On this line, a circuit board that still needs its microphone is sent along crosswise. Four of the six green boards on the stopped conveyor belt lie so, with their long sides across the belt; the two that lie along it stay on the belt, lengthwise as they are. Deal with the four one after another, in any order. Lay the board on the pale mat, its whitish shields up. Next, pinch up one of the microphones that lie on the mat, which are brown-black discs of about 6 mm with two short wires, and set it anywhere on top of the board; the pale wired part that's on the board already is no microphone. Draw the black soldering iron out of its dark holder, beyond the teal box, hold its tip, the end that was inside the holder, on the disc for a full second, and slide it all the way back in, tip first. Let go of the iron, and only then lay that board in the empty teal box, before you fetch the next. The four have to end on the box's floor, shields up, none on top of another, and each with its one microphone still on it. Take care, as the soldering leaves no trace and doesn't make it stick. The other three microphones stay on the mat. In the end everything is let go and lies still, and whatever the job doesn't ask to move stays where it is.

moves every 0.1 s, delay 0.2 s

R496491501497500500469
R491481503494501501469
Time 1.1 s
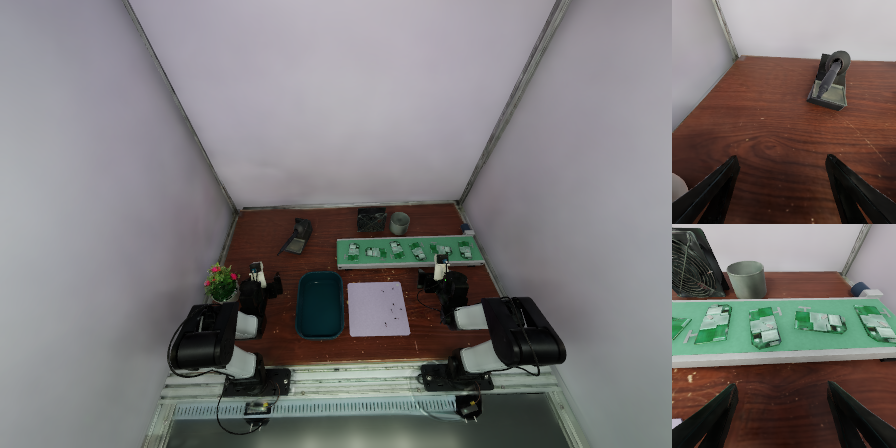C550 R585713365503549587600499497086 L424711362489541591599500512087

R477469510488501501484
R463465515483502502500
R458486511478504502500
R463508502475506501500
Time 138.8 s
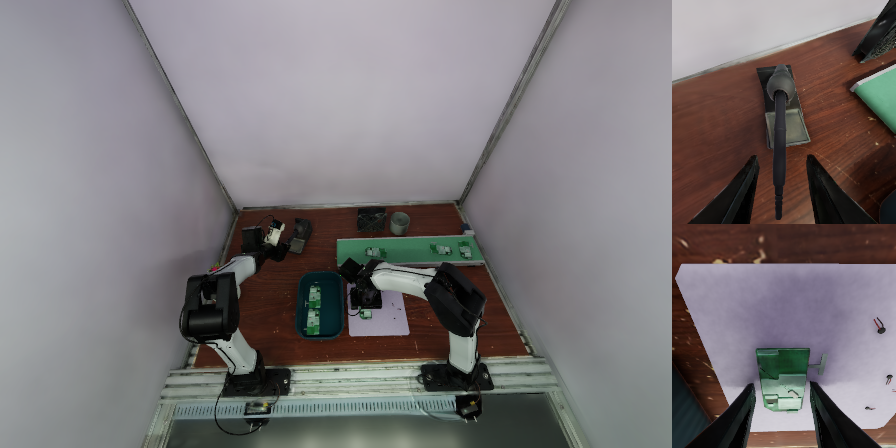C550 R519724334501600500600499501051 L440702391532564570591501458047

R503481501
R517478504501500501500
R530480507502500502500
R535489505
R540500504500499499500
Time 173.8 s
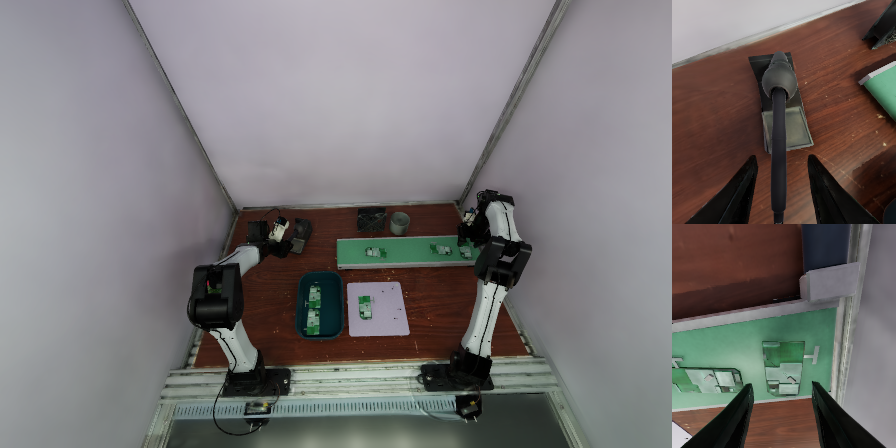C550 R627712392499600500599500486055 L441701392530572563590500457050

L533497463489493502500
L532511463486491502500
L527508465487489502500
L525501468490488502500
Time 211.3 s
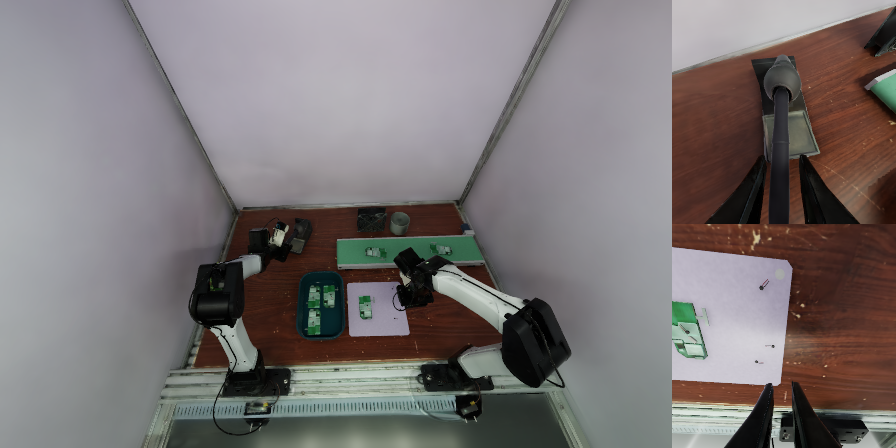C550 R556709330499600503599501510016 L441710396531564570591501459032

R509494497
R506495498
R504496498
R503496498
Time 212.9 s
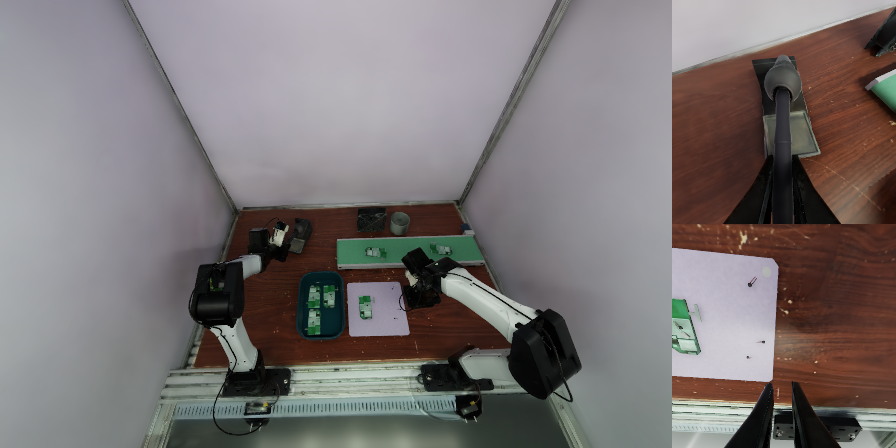C550 R560707329498600504599501510016 L441710396531564571591501459016

L500501499500500500485
L499498498497500501490
L498495496495500502490
L495492490494500502490
L492491484495500502490
L489489475496500502490
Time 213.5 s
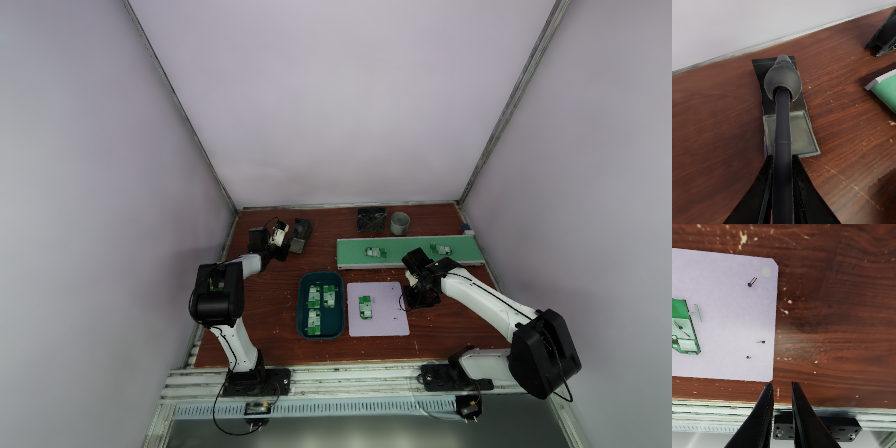C550 R560707329498600504599501510016 L441710396531565569591500459016

L487487468497500502490
L483486462
L481481461
L480477460
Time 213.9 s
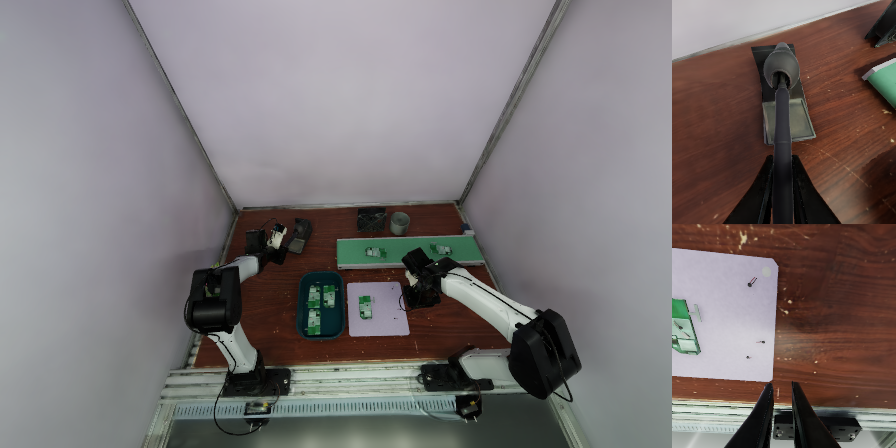C550 R560707329498600504599501510016 L439709388529569566592500460016

L480475460503502500490
L486476470503503499490
L489464472502505501490
L490453471500507503490
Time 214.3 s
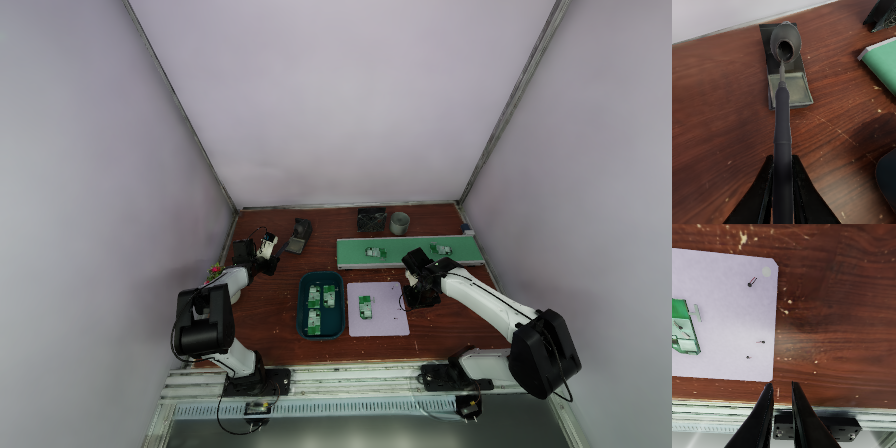C550 R560707329498600504599501510016 L431706375527571565593500462016

L502450467498509504490
L515449469498509505490
L524459470497509504490
L531471468494508505490
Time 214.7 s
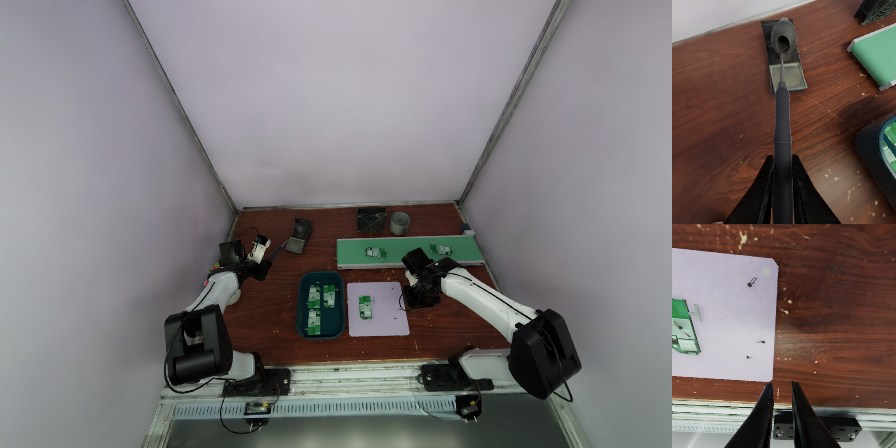C550 R560707329498600504599501510016 L430696367527574562591502458016

L532476468493506505490
L531476470494504506490
L530473472496503506490
L529472474497501506490
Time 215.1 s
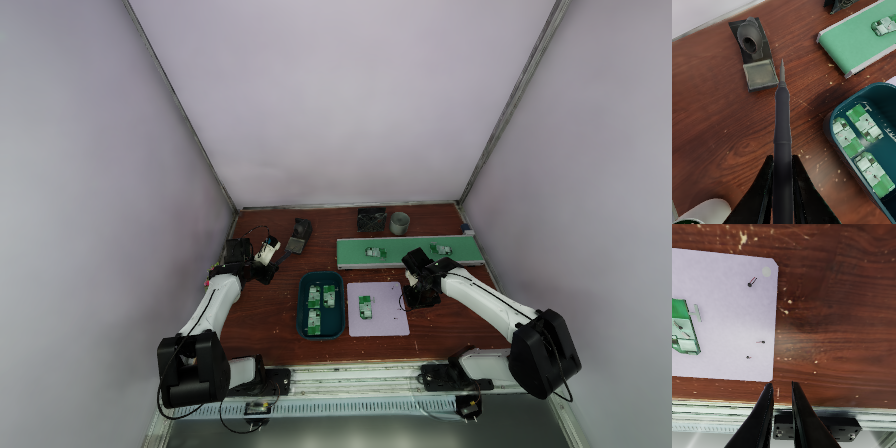C550 R560707329498600504599501510016 L442692357530581551586501448016

L528473475497500505490
L528474475496499505490
L527474475496499505490
L526474476497498505490
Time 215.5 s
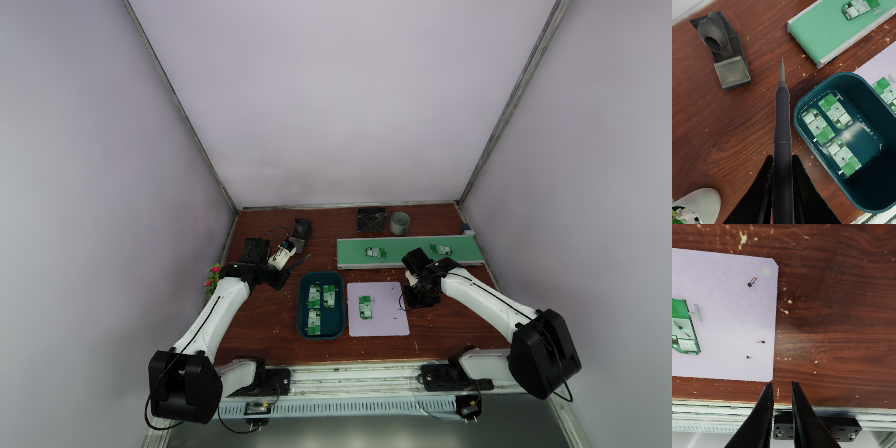C550 R560707329498600504599501510016 L453688349527586543582503442016

L526474476497498504490
L526475476497497504490
L526476477496497504490
L527478477495497505490
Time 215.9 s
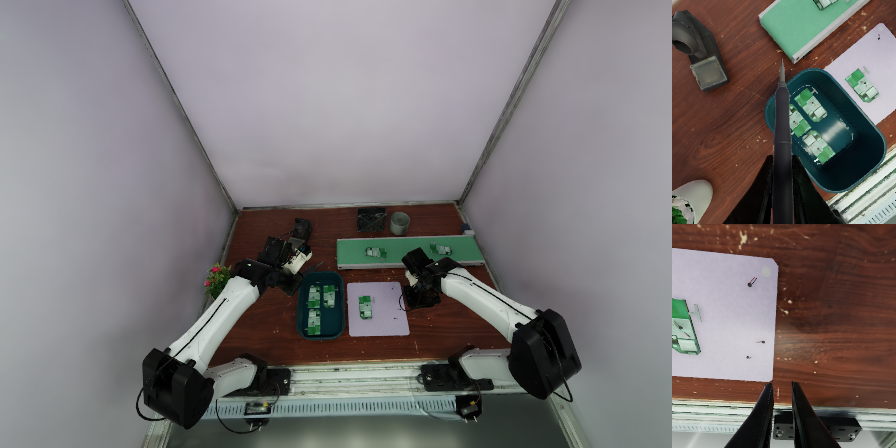C550 R560707329498600504599501510016 L465683341524590537578504438016

L527481477494497506490
L525482477495497506490
L525483478495497506490
L525484478495497506490
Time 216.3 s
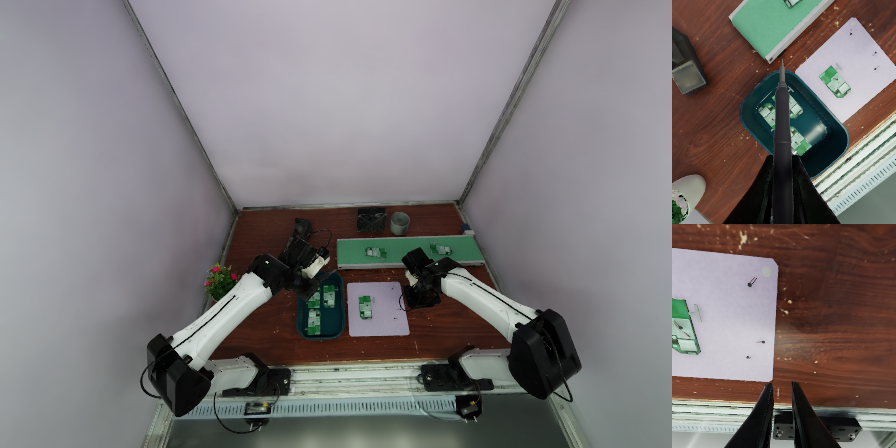C550 R560707329498600504599501510016 L478679334521593529575504433016

L526485479495498506490
L527492480494498506490
L526498481493499507490
L525502483493499507490
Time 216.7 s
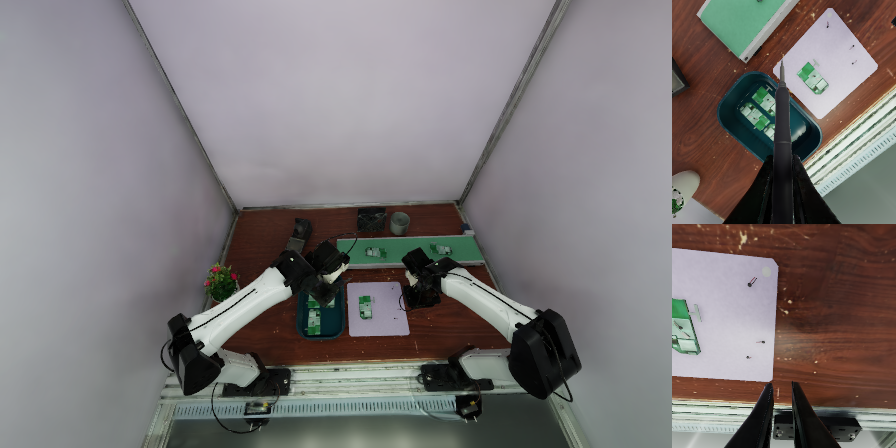C550 R560707329498600504599501510016 L490677327517596522572503430016

L522509487494499507490
L517512490495499506490
L513512493496500504490
L511508495496500503490
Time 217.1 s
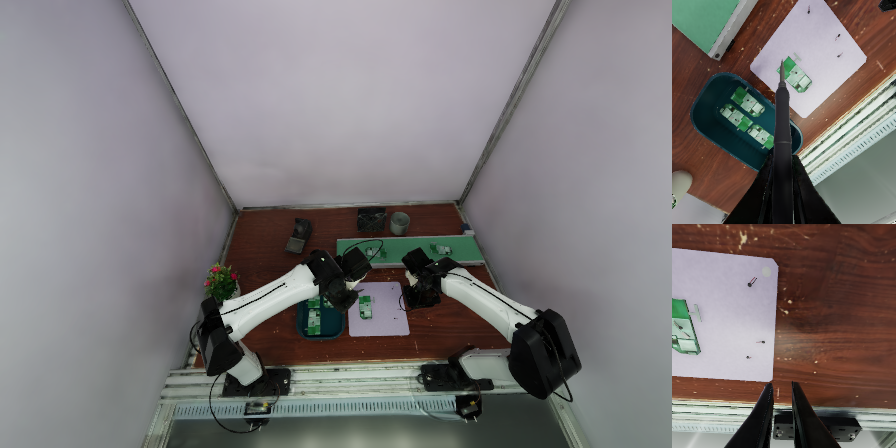C550 R560707329498600504599501510016 L500682322509599514569503428016

L510503497
L510500498498500500490
L508499498
L507499499
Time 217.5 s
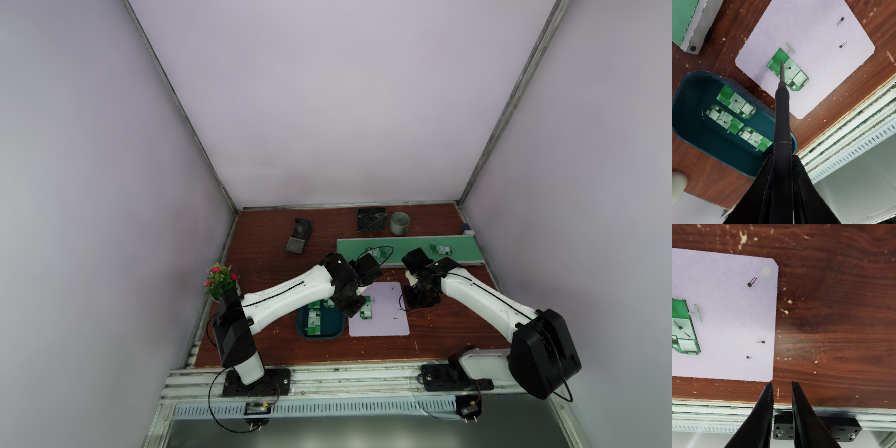C550 R560707329498600504599501510016 L503688321505599509568503427016

L506498499499500500490
L505498499
L505499499
L504498499499500500490
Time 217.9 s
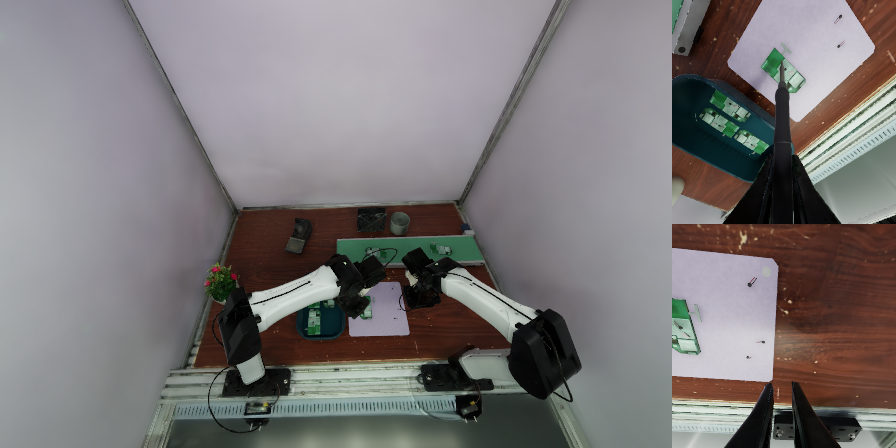C550 R560707329498600504599501510016 L505691321504600507568503427016

L502496499
L501494500
L500492500
L500491500
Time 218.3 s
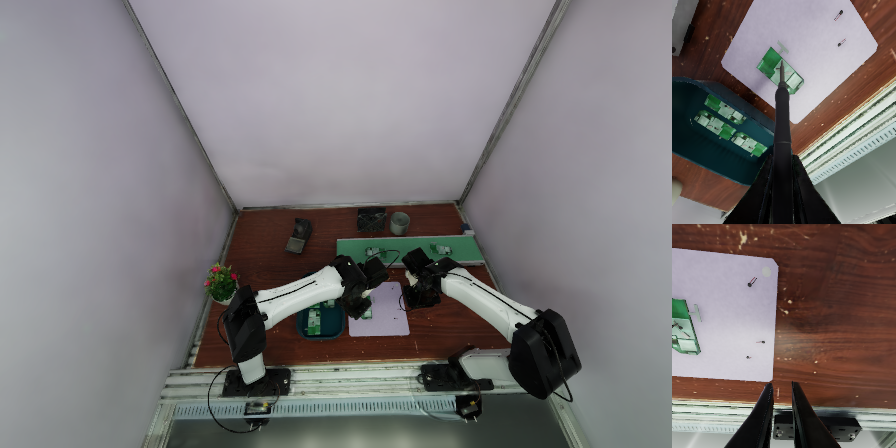C550 R560707329498600504599501510016 L506692321503600506567502426016

L500491500
L500491500
L499492500
L498494499
L497497498
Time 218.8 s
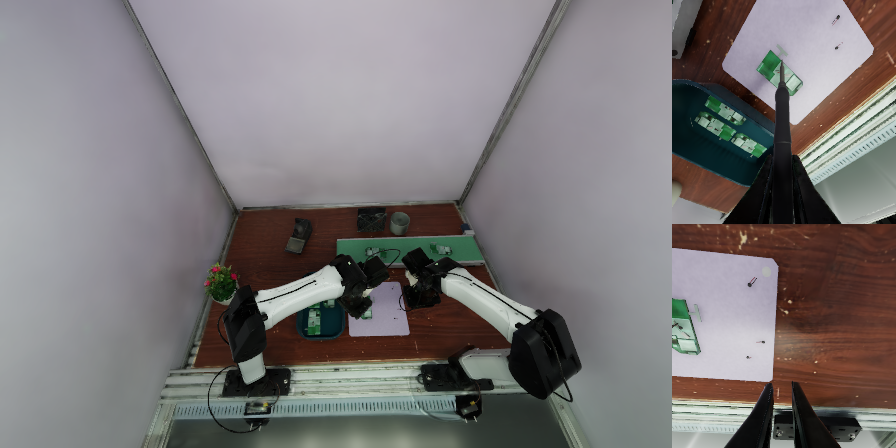C550 R560707329498600504599501510016 L507691321505600507568502426016

L497497498
L498498499
L499498500
L500498500
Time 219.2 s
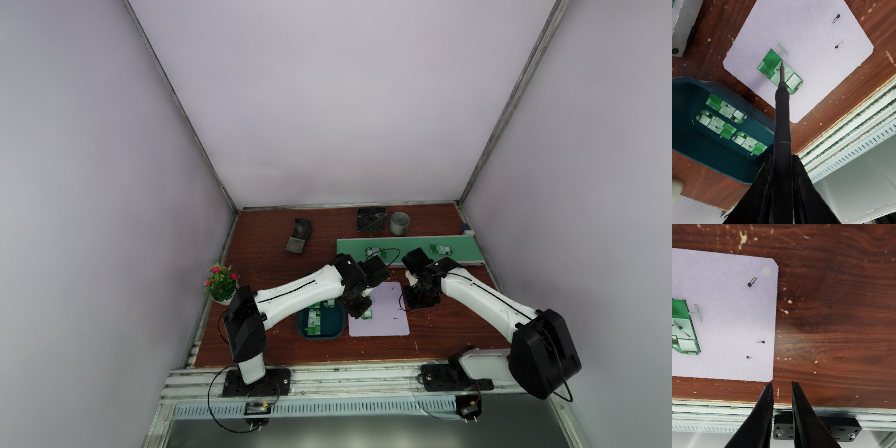C550 R560707329498600504599501510016 L506691321503600506568502427016

L500498500
L500498500
L500498500
L500498500
L500498500
L500498500
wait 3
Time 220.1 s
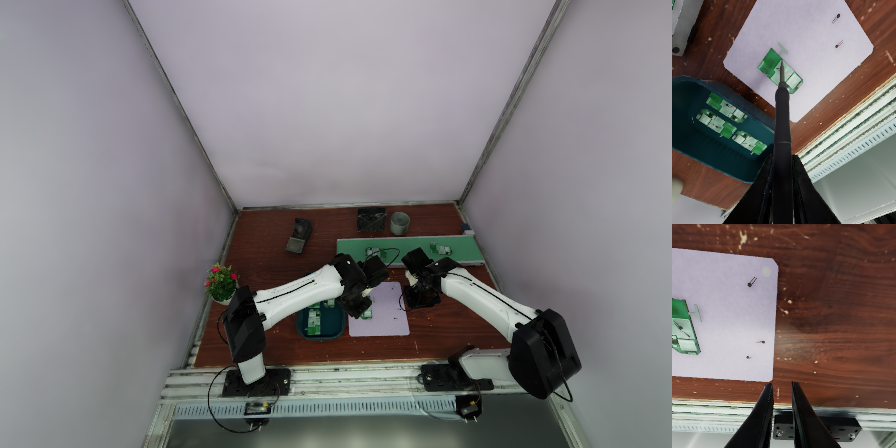C550 R560707329498600504599501510016 L506690320504600506568502427016

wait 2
L499503498
L498505496499501501490
L498505496
L497507496499501502490
L496509497499500503490
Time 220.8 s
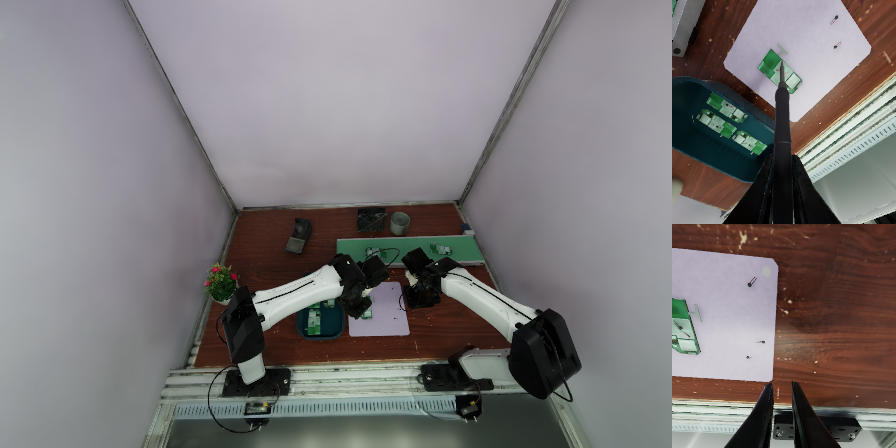C550 R560707329498600504599501510016 L506690320504600506568502426016

L495510497498500503490
L495511497498500504490
L495511497498500504490
L495511497498500504490
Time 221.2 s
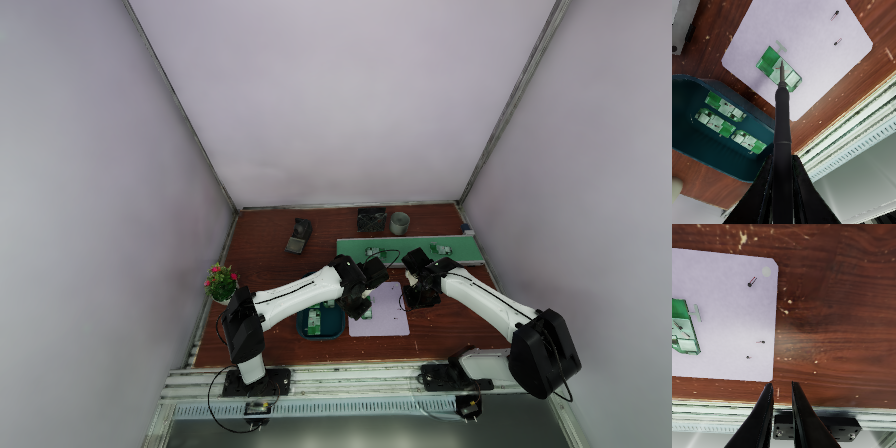C550 R560707329498600504599501510016 L506691319503600506567502426016

L494512497498500504490
L494512497498500504490
L495511498498500504490
L496510498499500503490
L497509498499500503490
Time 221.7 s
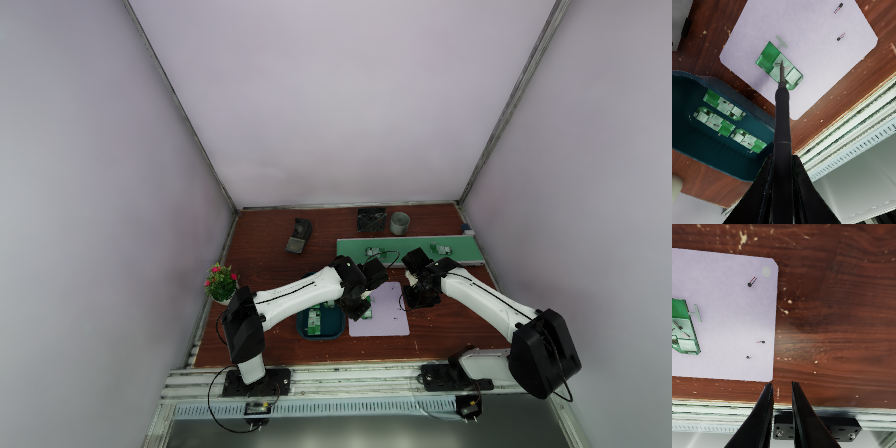C550 R560707329498600504599501510016 L505692319502600505567502426016

L497509499499500503490
L497508499
L497508499
L498507500
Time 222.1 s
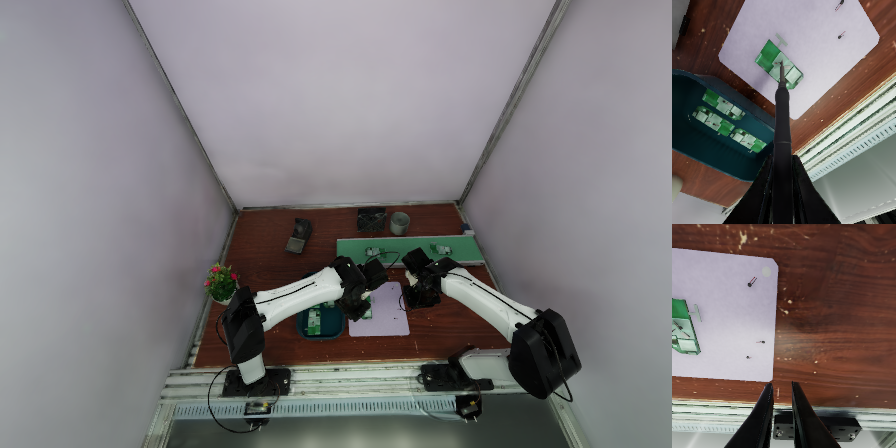C550 R560707329498600504599501510016 L505692319501600505567503426016

L499505501
L500503501
L500503501
L500503501
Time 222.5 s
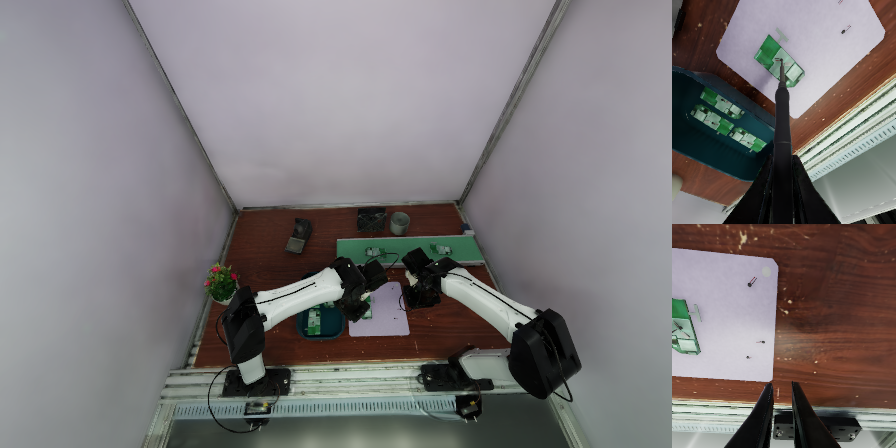C550 R560707329498600504599501510016 L504693318500600504567503426016

L500502501
hold
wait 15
R500500500500500500540 L501496500500500499490
R500500500500500500540 L502493501501500497490
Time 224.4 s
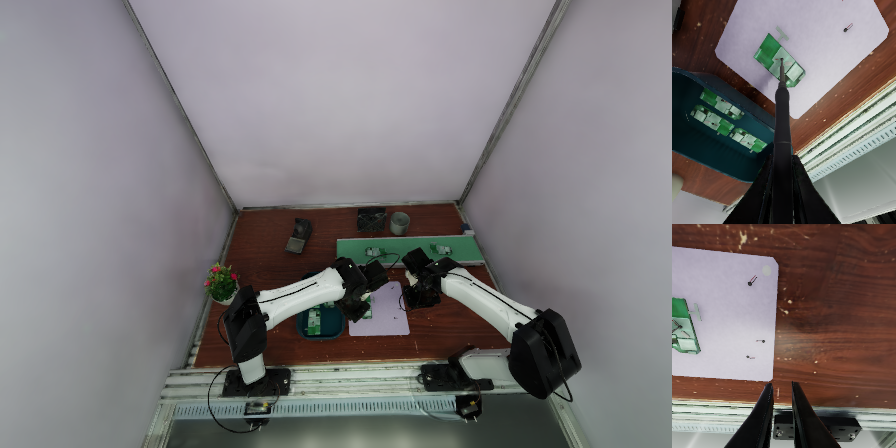C550 R560707329498600504599501510016 L504694319500600504567504426016

R500500500500500500521 L499479499503499496490
L496465496505497494490
L496465496505497494490
R504497504 L488458496507495492490
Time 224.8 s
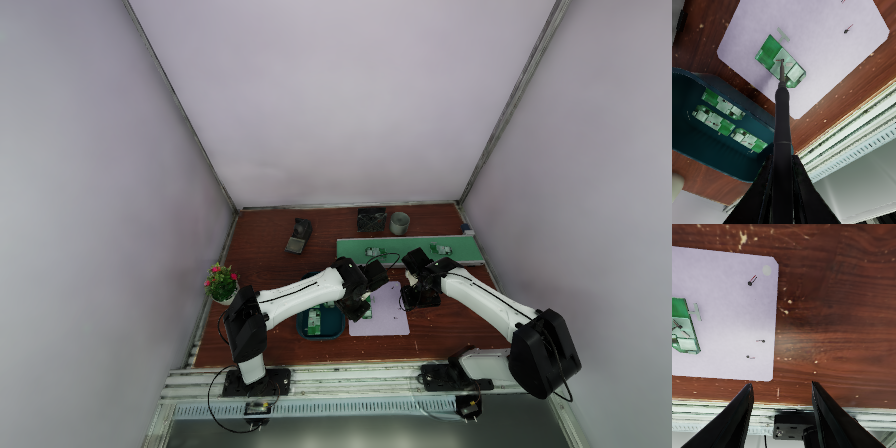C550 R560707329498600504599501510055 L505692319500600506568505427016

R508494507 L479455498509494491490
R511491510 L473452501511493490490
R516488512 L465462507511493490490
R521486515 L459476513511492491490
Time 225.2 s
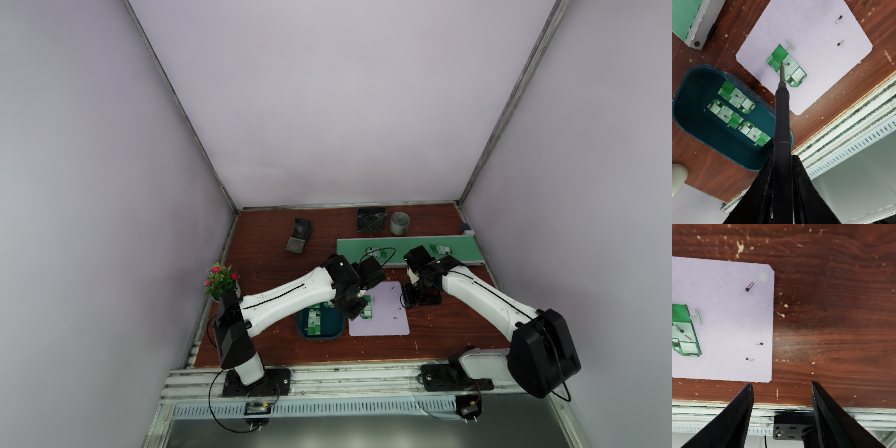C550 R562705331498600506600501508055 L501681319506599514571506430016

R524484516498497499500 L454490519510492493490
R517489509498496499500 L470494516508495495490
R516490508497495499500 L477496519509498493490
R518489508497495500500 L478499522509499492490
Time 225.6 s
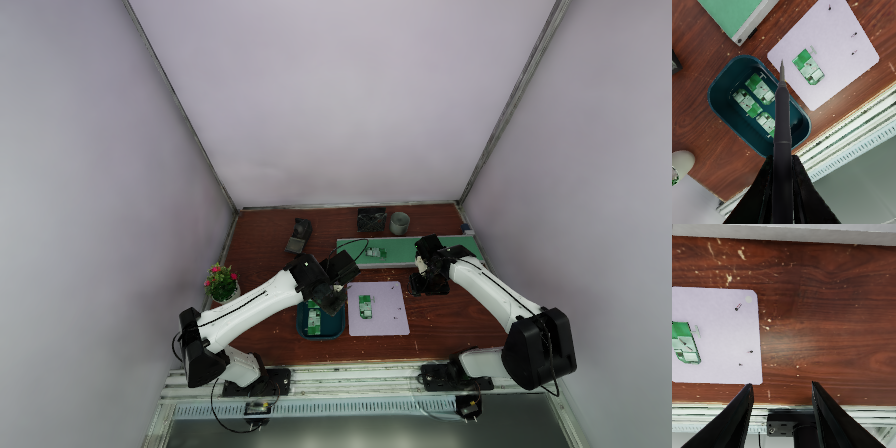C550 R569700339499600507600501505055 L486676322508597523578508439016

R521485514497496500500 L469504526510498491490
R517489510498497500500 L479499520509499491490
R513490508498495500500 L483497520510501490490
R513492505497495500500 L483498522510502490490
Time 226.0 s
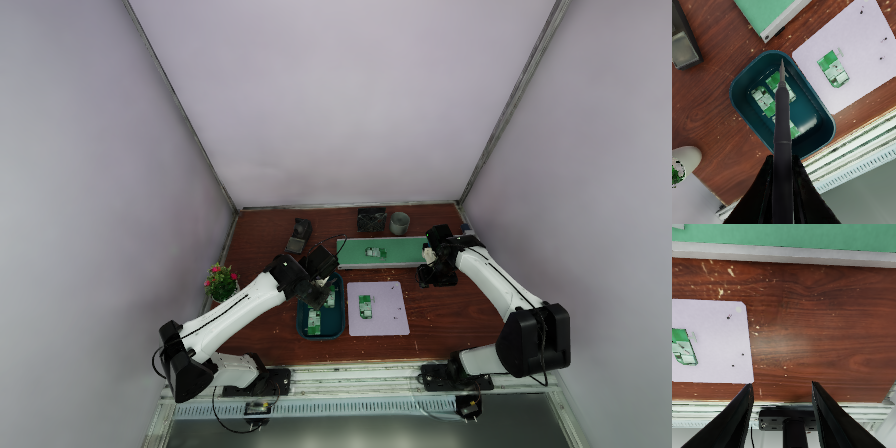C550 R575695344499600507600501505055 L475679328508596528583510444016

R515489509498496500500 L475502526511500489490
R512492506498497500500 L483499520510501491490
R505497501498497500500 L487498521511503490490
R500501496497497501500 L487498525512503490490
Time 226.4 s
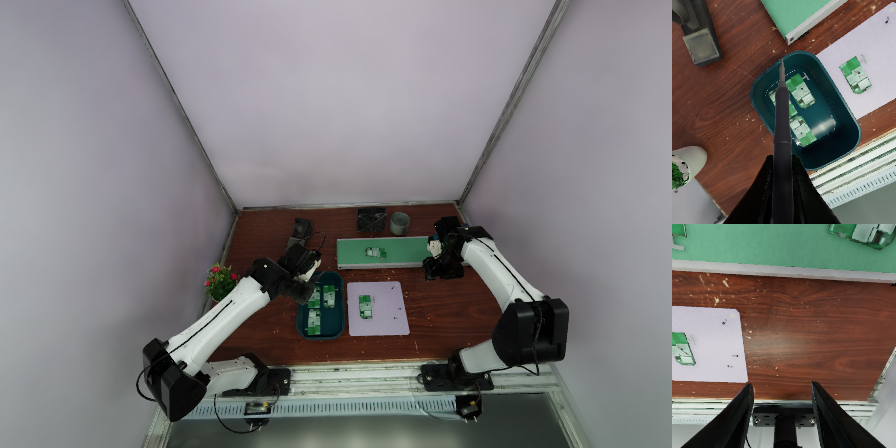C550 R580692348499600506600500506055 L465682334510594534586509450016

R499502495498497501500 L478501530513501489490
R498502497498497501500 L486497524512502491490
R499502497 L488495525513504491490
R499502498 L488494528514504490490
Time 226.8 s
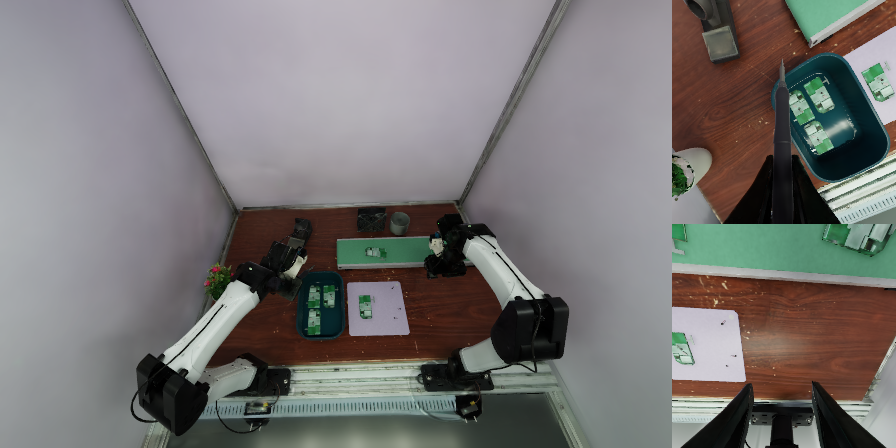C550 R580692347499600505600500508055 L456685339511592539589508455016

R499501498 L479497532515502489490
L486495526514503491490
L489494528515505491490
L488493531516505491490
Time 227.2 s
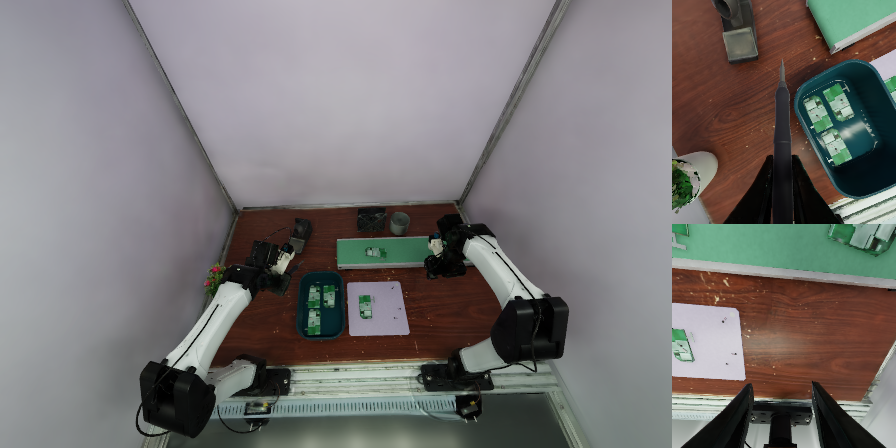C550 R580692347499600504599501510055 L446688345513589543591506460016

L480496536517503491490
L487496530515503493490
L491499531515504493490
L491500534516504492490
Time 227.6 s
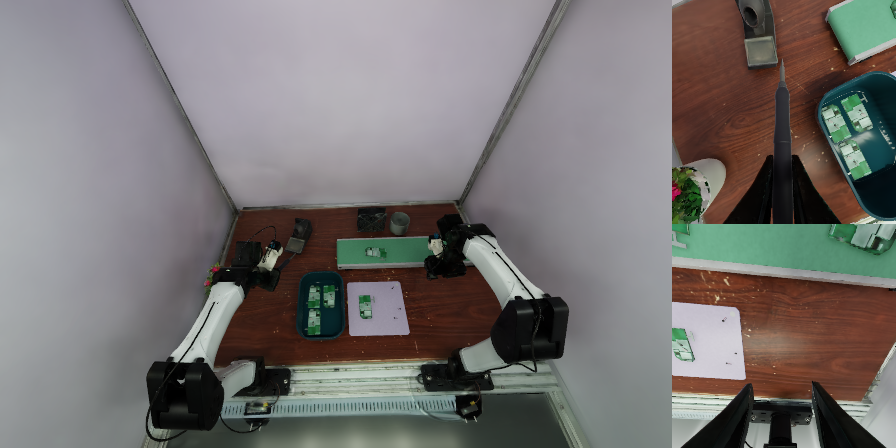C550 R580692347499600504599501510055 L438691351515586550593505464016

L483504540517502491490
L488499533516503493490
L499499533517504495490
L507498532517505495490
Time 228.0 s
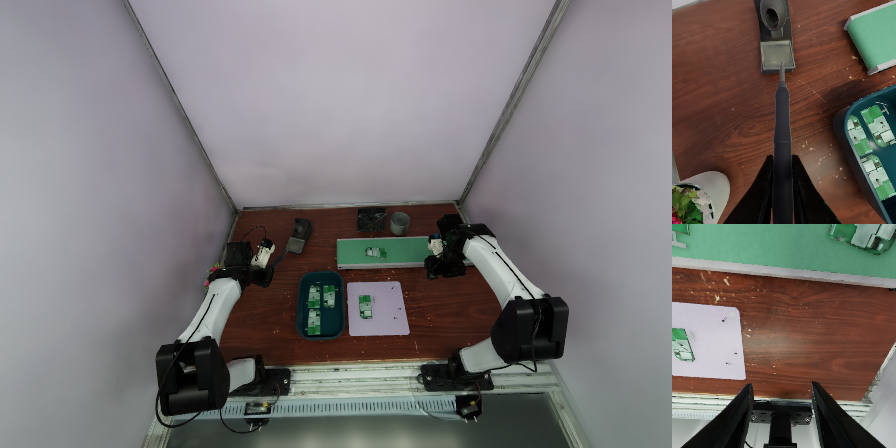C550 R580692347499600504599501510055 L431697358517583554595501468016

L508501532516505495490
L507501529514504495490
L507497527514503496490
L507490522513503496490
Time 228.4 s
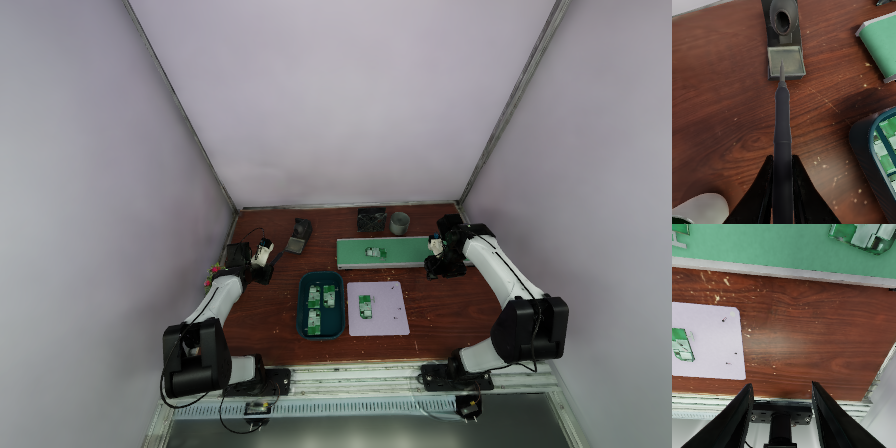C550 R580692347499600504599501510055 L431702364519580557594502467016

L509488520512503496490
L510488518511504496490
L511490518510504496490
L512490518510504496490
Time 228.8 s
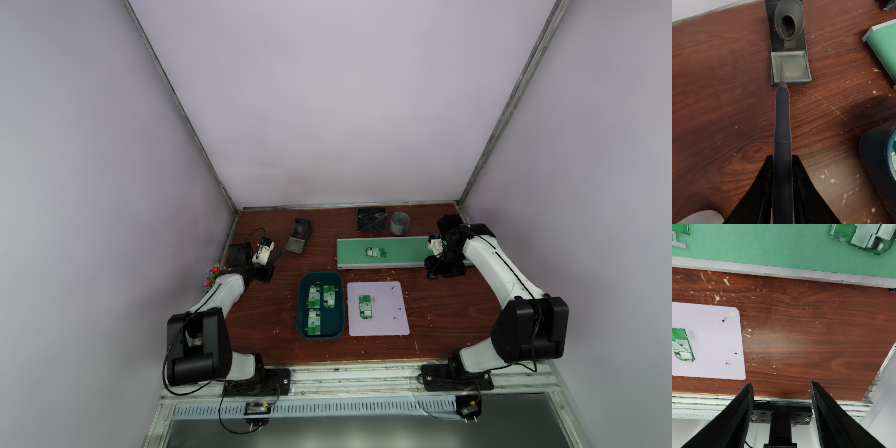C550 R580692347499600504599501510055 L431704367518578560595502468016

L512488518510504497490
L511487519510503497490
L510485518510503497490
L508483517510503497490
